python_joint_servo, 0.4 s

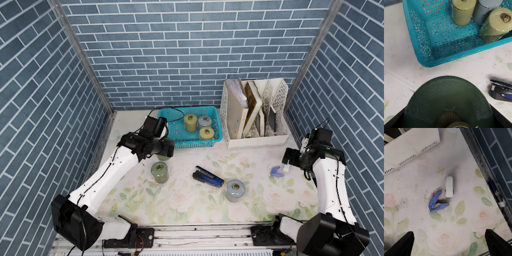R joints -25 66 61 -59 1 1, 244 -415 173, 37 -17 -91, -42 -91 0, 90. L joints -27 77 73 -51 -7 -9, 321 166 214, 55 -14 -83, -26 -96 -1, 80. Camera -125 29 883, 63 1 -78, -1 -100 -2
right.servo_j([-0.428, 1.155, 1.061, -1.029, 0.011, 0.016])
right.gripper.move(0.090)
left.servo_j([-0.468, 1.352, 1.279, -0.892, -0.118, -0.162])
left.gripper.move(0.080)

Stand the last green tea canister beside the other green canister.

left.servo_j([-0.578, 1.103, 1.119, -0.912, -0.147, -0.194])
left.gripper.move(0.066)
